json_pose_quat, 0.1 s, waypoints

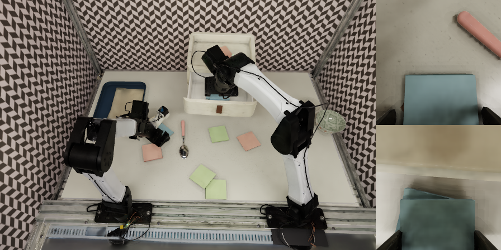R 422 -41 189, 46 1 -89, 1 -100 -1, 75. L 339 208 14, 42 -36 -84, -64 -77 1, 93. Camera -198 47 859, 57 4 -82, 3 -100 -2
{"right": {"position": [0.422, -0.041, 0.189], "rotation": [0.004, -0.972, -0.004, -0.235], "gripper": 0.075}, "left": {"position": [0.339, 0.208, 0.014], "rotation": [0.100, 0.901, -0.326, 0.268], "gripper": 0.093}}

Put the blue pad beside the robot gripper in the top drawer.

{"right": {"position": [0.419, -0.044, 0.190], "rotation": [-0.001, -0.973, -0.007, -0.231], "gripper": 0.034}, "left": {"position": [0.339, 0.208, 0.015], "rotation": [0.101, 0.900, -0.328, 0.269]}}
